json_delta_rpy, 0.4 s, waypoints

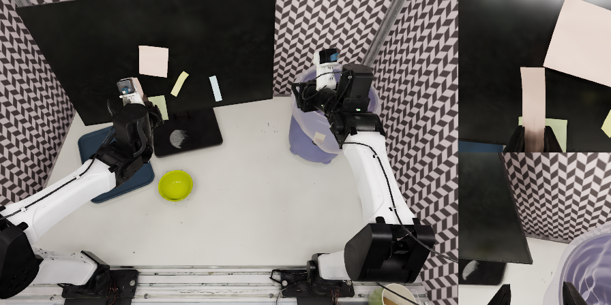R 441 -252 344, 86 35 -36, 32 -94 -14, 45. L 418 186 311, 97 19 -14, 20 -97 10, 17. Camera -114 -46 861, 55 -1 -84, 0 -100 1

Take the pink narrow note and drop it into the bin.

{"right": {"position": {"x": -29.7, "y": 75.8, "z": 17.0}, "rotation": {"roll": 4.9, "pitch": -3.1, "yaw": 8.8}}, "left": {"position": {"x": -33.1, "y": -28.7, "z": 3.8}, "rotation": {"roll": 3.4, "pitch": 2.2, "yaw": -14.5}, "grip": 0.12}}
